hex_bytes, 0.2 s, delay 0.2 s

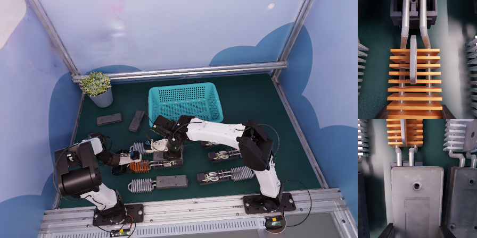R -71 843 401, -28 96 1, -3 -2 100, 45. L -237 914 377, 60 80 6, 7 2 -100, 52. Camera 936, -2 82 57, 100 3 0

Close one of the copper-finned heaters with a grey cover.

8008007FD80D7FD80AAC180080080080080080099C
